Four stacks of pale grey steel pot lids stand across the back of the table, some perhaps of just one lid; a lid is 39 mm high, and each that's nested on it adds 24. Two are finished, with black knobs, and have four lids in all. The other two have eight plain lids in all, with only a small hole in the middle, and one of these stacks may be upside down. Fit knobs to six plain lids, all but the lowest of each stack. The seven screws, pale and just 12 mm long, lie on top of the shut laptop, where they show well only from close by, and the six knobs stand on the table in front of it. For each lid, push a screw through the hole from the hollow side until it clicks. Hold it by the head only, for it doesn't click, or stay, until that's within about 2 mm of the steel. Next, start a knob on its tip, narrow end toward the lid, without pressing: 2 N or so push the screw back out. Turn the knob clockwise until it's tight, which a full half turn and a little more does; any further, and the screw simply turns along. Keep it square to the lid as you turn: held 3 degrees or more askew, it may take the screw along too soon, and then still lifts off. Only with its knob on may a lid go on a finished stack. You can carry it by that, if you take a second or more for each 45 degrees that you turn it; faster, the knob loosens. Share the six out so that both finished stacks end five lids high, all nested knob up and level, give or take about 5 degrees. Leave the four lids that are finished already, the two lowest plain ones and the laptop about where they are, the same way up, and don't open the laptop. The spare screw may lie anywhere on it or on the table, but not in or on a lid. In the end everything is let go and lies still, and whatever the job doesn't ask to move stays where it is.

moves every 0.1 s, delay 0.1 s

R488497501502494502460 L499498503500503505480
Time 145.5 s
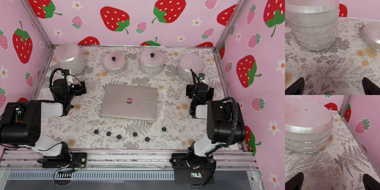C560 R589703384538543582592478468093 L413701391498546589600493506092

R475495502504489504460 L498496505501505510480
R453495497505481506460 L494491511502511523489
R436491493508474507474 L491486517503516534500
R422487490509469508483 L486481524503519544500
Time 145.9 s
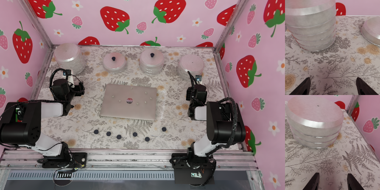C560 R581705383528545585596481479038 L413701391497546589600505500073

R418485489510468509500 L485477527504522550500
R415484488509467510500 L484477527503523555500
R415485486509467511500 L484479526502523557500
R416486485508467512500 L484479526501522558500
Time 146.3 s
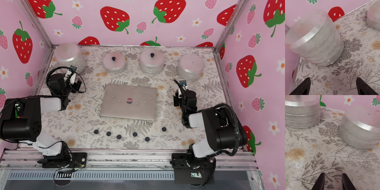C560 R555706379494543590599488512028 L408697398494542591585549483073

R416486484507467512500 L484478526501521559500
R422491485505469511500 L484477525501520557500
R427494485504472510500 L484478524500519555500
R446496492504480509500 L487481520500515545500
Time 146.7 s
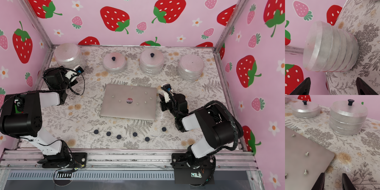C560 R530706373461540583590496544028 L403693405491538592542585469073

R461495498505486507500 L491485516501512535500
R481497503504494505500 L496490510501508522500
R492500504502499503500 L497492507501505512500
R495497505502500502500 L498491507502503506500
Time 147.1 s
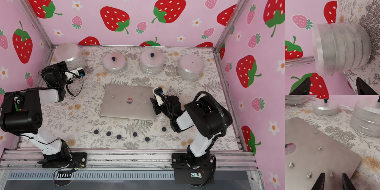C560 R520710370449540576583499556028 L400691408489536593509593465073

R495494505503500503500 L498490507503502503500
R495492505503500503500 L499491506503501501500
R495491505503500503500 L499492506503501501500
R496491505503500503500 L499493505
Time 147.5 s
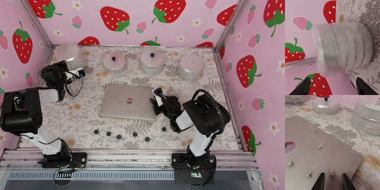C560 R520712370449540576583499556028 L400691408489535593505594465073

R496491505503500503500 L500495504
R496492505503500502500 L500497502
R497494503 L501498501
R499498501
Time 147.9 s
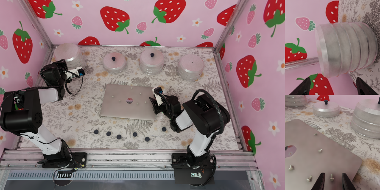C560 R519710371448538577583500556028 L400689409490534594504594467073

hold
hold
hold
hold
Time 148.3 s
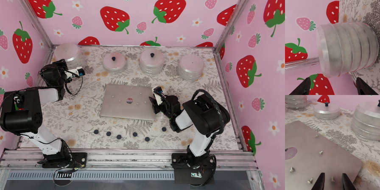C560 R518709372448537577583500556028 L400689410490533594504594467073

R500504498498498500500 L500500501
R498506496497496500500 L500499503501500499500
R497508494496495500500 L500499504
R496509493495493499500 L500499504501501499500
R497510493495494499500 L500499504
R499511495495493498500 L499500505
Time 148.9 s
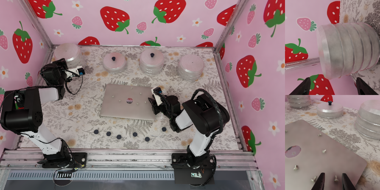C560 R517710370445538574581502559028 L400689411490532594504595468073

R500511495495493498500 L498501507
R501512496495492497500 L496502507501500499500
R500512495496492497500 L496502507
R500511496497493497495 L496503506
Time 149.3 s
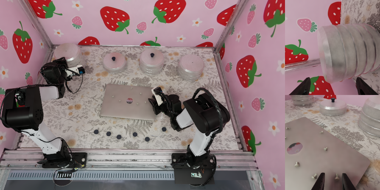C560 R517711370441540570578504563028 L399689413491532594504595468073

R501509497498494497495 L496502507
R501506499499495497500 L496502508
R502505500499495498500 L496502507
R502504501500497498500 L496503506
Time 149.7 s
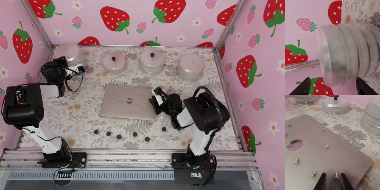C560 R517712370439541568575503566024 L399690416491531595504595469073

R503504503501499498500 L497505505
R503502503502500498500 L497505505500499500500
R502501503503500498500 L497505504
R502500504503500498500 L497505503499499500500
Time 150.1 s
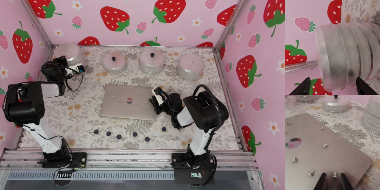C560 R518714371439541567575503566024 L398691417491532594504595469073

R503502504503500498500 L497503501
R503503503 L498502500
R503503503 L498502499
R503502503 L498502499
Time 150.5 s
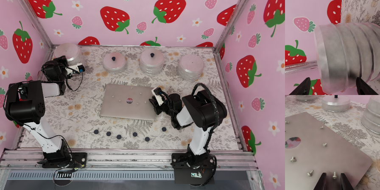C560 R518715371439541568575502566024 L398692418491531595504595469073

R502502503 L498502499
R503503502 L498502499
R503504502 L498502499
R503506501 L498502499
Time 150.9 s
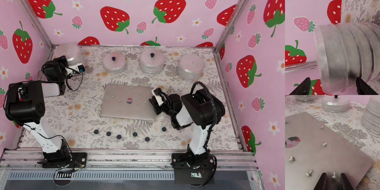C560 R518715371439540568575501566024 L398692418491531595504595469073

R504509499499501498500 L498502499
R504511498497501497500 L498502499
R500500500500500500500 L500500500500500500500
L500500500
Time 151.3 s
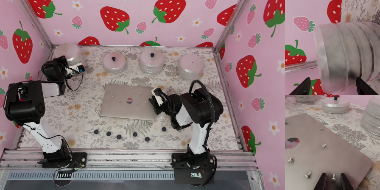C560 R518715372438538569575501566024 L398692418491531594504595469073

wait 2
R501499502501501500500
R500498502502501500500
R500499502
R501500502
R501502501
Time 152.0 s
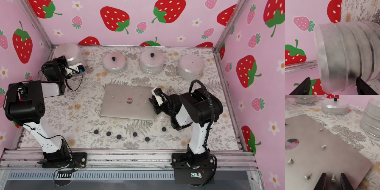C560 R518715372438537569575500566024 L397692418491532594504595469073

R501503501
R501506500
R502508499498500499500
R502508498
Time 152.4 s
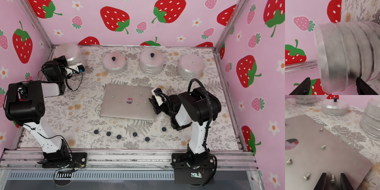C560 R517715373438536570575500566024 L397692418491532594504595469073

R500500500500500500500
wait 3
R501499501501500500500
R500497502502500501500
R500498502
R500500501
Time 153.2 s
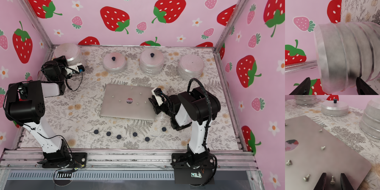C560 R517715373438535570575499566024 L398692418491532594504595469073

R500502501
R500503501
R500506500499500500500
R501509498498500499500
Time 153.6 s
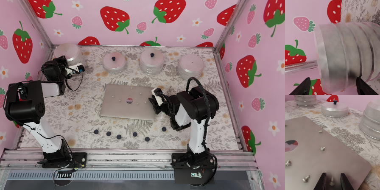C560 R517715373438533571575499566024 L398692418491532594504595469073

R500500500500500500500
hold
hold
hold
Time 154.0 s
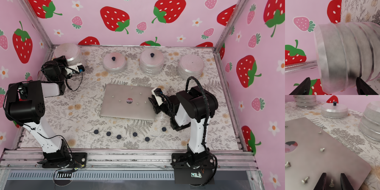C560 R517715374438532571575499566024 L398692418491532594504595469073

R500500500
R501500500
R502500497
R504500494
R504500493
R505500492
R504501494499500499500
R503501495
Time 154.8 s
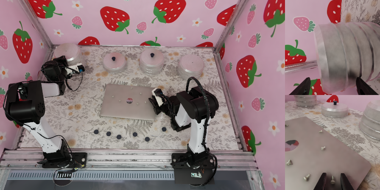C560 R517715373438533571575499566024 L398692418491532594504595469073

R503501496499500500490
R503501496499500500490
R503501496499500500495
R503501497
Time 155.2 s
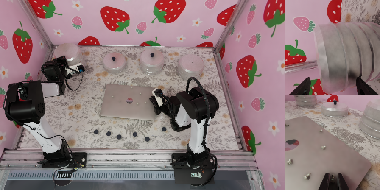C560 R518715372438533571575499566015 L398692418491532594504595469073

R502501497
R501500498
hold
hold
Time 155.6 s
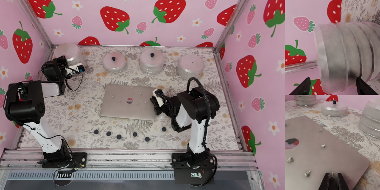C560 R518715372438534571575499566014 L398692418491532594504595469073

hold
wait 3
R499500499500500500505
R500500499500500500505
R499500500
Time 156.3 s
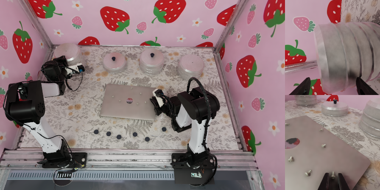C560 R518715371438534571575499566017 L398692418491532594504595469073

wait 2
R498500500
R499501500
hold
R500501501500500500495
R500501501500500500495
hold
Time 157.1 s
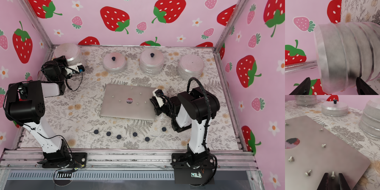C560 R518715371438534571575499566016 L398692418491532594504595469073

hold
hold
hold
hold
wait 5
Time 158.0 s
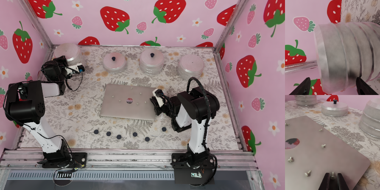C560 R518715372438534571575499566015 L398692418491532594504595469073

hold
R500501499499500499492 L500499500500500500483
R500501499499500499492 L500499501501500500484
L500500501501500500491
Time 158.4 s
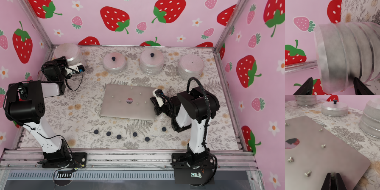C560 R518715372438534571575499566007 L398692418491531595504595469061

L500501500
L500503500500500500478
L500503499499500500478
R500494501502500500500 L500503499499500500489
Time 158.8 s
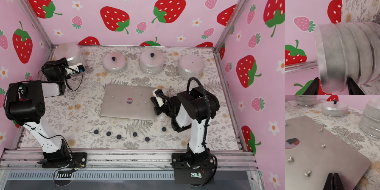C560 R518715372438534571575499566005 L398692418491531595504595469044

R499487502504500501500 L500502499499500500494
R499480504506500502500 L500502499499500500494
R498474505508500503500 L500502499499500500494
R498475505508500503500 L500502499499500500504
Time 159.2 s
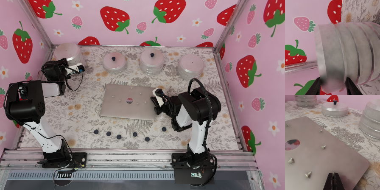C560 R518713372438533571575499566005 L398692418491531595504595469041

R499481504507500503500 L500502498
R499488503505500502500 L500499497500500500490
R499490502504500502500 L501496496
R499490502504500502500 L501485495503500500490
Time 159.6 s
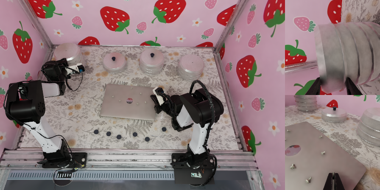C560 R518710373437530572575498566005 L398692418491531595504595469041

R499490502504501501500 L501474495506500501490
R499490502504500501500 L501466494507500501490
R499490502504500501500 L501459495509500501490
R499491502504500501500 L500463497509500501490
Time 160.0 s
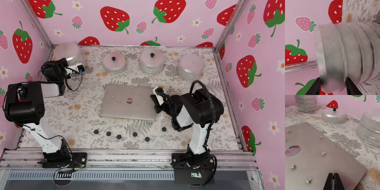C560 R518709373437530572575498566005 L398690417491530595504595470041

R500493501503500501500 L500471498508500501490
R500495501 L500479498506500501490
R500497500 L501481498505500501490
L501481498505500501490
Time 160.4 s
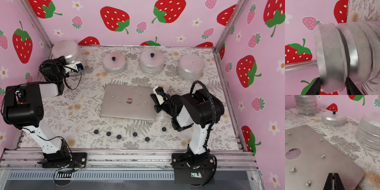C560 R518708373437527573575497566005 L398686417491527596504596473041

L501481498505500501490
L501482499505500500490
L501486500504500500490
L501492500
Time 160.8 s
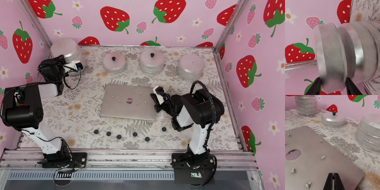C560 R518707373437527573575497566005 L398683417491525596503597475041

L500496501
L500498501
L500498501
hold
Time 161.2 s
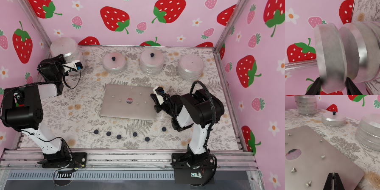C560 R518707373437527573575497566005 L398682417491524597503597476041

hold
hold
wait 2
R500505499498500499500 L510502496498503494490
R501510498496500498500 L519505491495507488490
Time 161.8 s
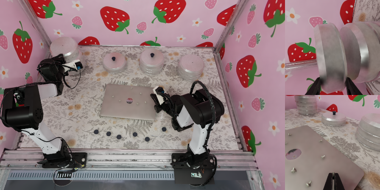C560 R518707373437527573575497566005 L398681417491523597504597477041

R500514495492500497500 L533497482494510477490
R500517493488499496500 L543491474494511467490
R498513491484498494500 L551487469493511458490
R496508490481498494500 L556487467491512453490
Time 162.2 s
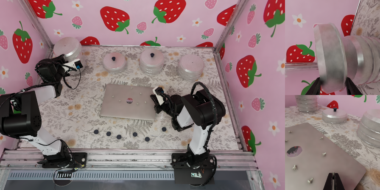C560 R518709372437532571575499566005 L405676412502524597522594476041

R492501490480497493500 L556495466487512451490
R491501490478497493500 L555501465484511450490
R492502488476497492500 L555506465480511450490
R492503486474497491500 L554508465477511450490
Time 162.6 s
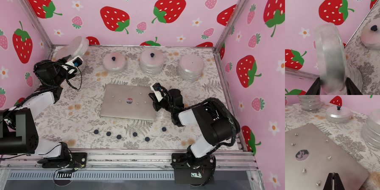C560 R515703371436540566573502569005 L420667401524523594558574467041

R492500485473496491500 L553508465475510451490
R491496484472496491500 L552509464473510453490
R491493482471496491500 L552510464472510454490
R490489479470496491500 L552509465471510456490
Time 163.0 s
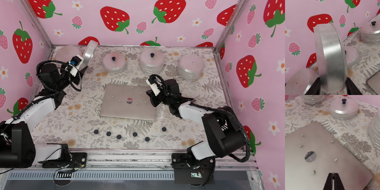C560 R511696371437555556571509570005 L436665391545523586580534450041

R490486477470495491500 L551509467470511457490
R490483476469495490500 L550508468469511459490
R489482477469495490500 L549511467467511461490
R488485477468496489500 L550512467466511462490
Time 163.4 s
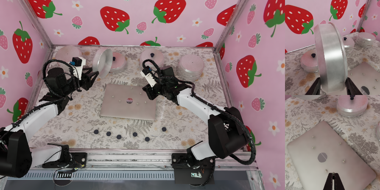C560 R505685370439567542568518571005 L451665381563522574577484439041

R487490482470497489500 L550514467465511464490
R486492487474498490500 L549515468464511466490
R480501499484499494500 L546520470463510469490
R475509507492500497500 L543526472462510472490
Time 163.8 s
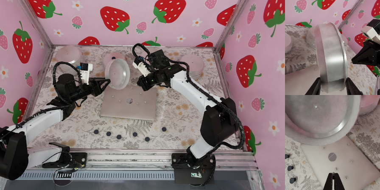C560 R499676371442577527567525570005 L466669370579520558557440444041

R475523507494500499500 L532531479465506480490
R476530508495501499500 L522532485469503487490
R482527504495501499500 L511520493481500493490
R487524498493501499500 L506512497489500496490
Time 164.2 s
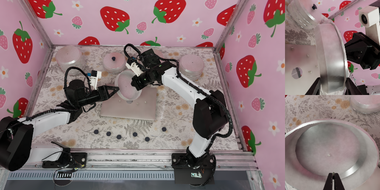C560 R491681373443579523566528570005 L475677363586522546540415467041

R494518497494501499500 L503508499495500499490
R497515497494501499500 L502508499497501500490
R499514498494501498500 L502510499498501501490
R499514498495501498500 L502510499498501502490
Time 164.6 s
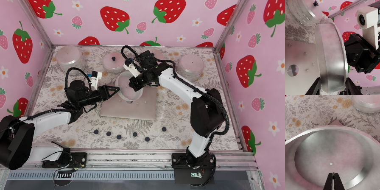C560 R489683373443579522566529570005 L476677363586522546537412472041

R499513498495501498500 L502510498498501502490
R499512497495501499500 L502506498
R499511497495501499500 L501505498
R500507498497500499500 L500504499
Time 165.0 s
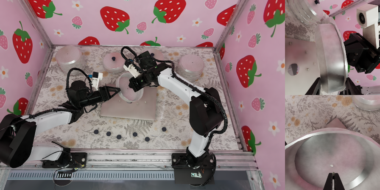C560 R489685373443580521567530568005 L476679363586523545538411473041

R500503498 L499503500
R500501497 L500502500
R500500497
R500500498
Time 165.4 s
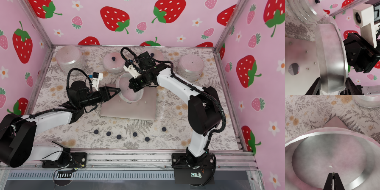C560 R489687373444580520567530568005 L476679362586523545538412472041

R501500498
hold
hold
hold
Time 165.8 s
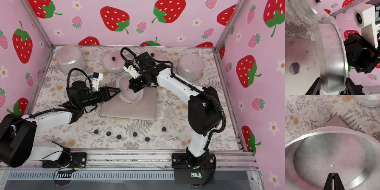C560 R489687372444581519567531568005 L476680362586524545538412473041

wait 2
R498501500
R497503500499500500500
R495506500499499499500
R493508500
R493508501499499499500
R494504502
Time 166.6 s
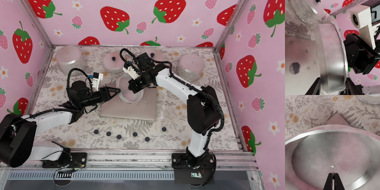C560 R488689371445582517567531568005 L476680362586524544538412473041

R495502503500500500500
R495500504
R495500504
R495500504
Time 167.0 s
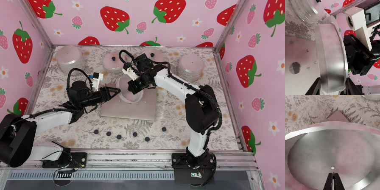C560 R488691371445582515567532568005 L476680362586524544539412473041

R495498504 L500498501
R495498504 L500498500
R495498504 L500497500
R495498504 L500498500
R495497504 L500497500
R495497504 L500497500
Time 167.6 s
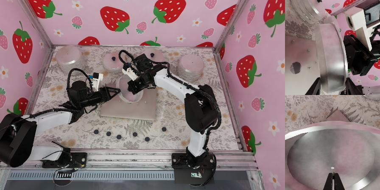C560 R487691371445582515567532568005 L476681362586525545539412474041

R497497503 L501497500
R498499502 L501497500
R499500502 L501497499
L501497499
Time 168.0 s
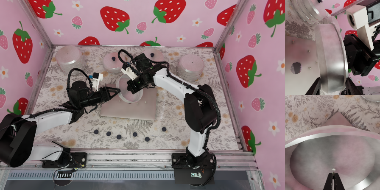C560 R487691372445582515566532568005 L476681363586525545539412474041

L501497499
L501497499
L501497499
L501497499
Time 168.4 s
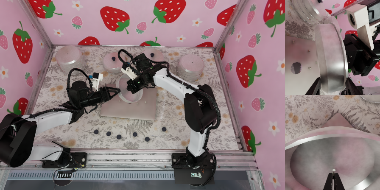C560 R486690372445582516566532568005 L476681363586525545540412474041

L501497499
L501497499
L501497499
L501497499
L501497499
L501497499
hold
R502500499
R502500499
